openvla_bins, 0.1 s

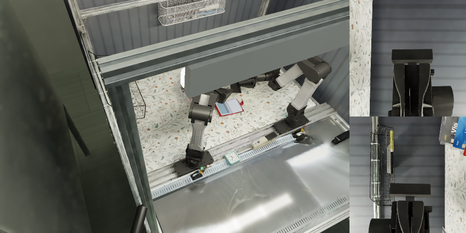R 356 -176 1370, -100 9 -4, 2 61 79, 18. L 305 -136 1343, 68 -57 46, 1 -62 -78, 0. Camera 1173, 0 -60 -80

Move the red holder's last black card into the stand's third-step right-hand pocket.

136 127 130 135 127 125 63 123 130 126 129 121 135 0
